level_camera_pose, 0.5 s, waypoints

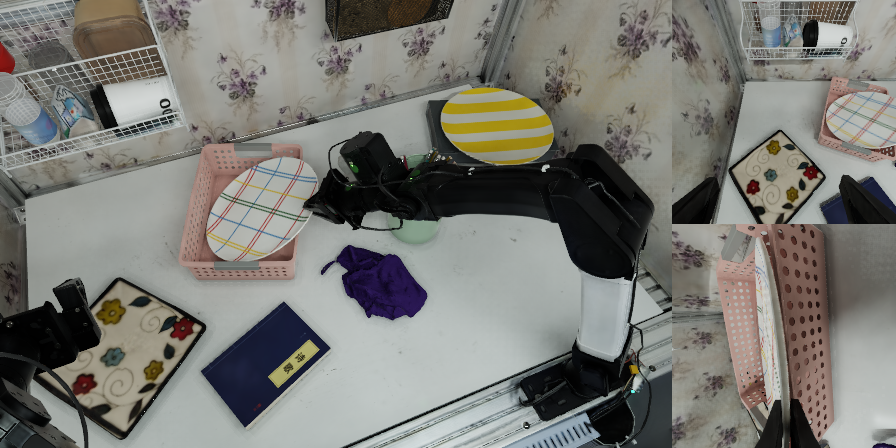R -45 670 499, -74 61 28, 61 79 -12, 4. L -329 448 203, -30 51 81, 93 -1 36, 88. Camera 779, 0 83 56, 100 0 0
R489668375426561528561579488004 L418612301470551581593499536088

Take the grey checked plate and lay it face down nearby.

R491644375411535530534594491000
